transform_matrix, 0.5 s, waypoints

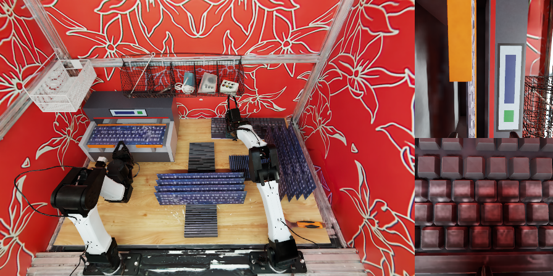R 624 -204 20, 58 -5 -82, -4 -100 4, 0. L 445 337 149, 95 30 4, -4 0 100, 36. Camera -125 -60 873, 64 1 -76, -1 -100 -2
right matrix: 0.816 -0.036 0.577 0.624 -0.007 -0.999 -0.052 -0.204 0.578 0.038 -0.815 0.020; gripper: 0.000
left matrix: -0.302 -0.037 0.953 0.445 0.953 -0.002 0.302 0.337 -0.009 0.999 0.036 0.149; gripper: 0.036

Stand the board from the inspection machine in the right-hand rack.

right matrix: 0.807 -0.037 0.589 0.603 -0.014 -0.999 -0.044 -0.203 0.590 0.027 -0.807 0.060
left matrix: -0.302 -0.022 0.953 0.472 0.953 -0.008 0.302 0.335 0.001 1.000 0.023 0.141; gripper: 0.037
